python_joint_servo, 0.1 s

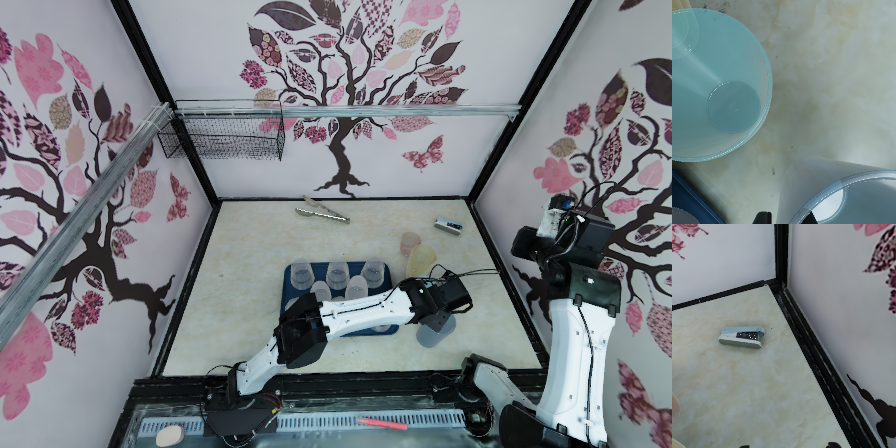R joints -23 55 77 -53 -2 -1, 259 -410 361, 80 -30 -51, -36 -93 -1, 30. L joints -76 127 116 -51 -11 -27, 173 -209 135, 33 -39 -86, -71 -70 5, 11. Camera -132 69 878, 64 -2 -76, -3 -100 1
right.servo_j([-0.395, 0.954, 1.347, -0.930, -0.030, -0.016])
right.gripper.move(0.030)
left.servo_j([-1.333, 2.222, 2.029, -0.889, -0.197, -0.479])
left.gripper.move(0.011)

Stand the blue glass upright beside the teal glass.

left.servo_j([-1.333, 2.211, 2.028, -0.862, -0.223, -0.476])
left.gripper.move(0.000)
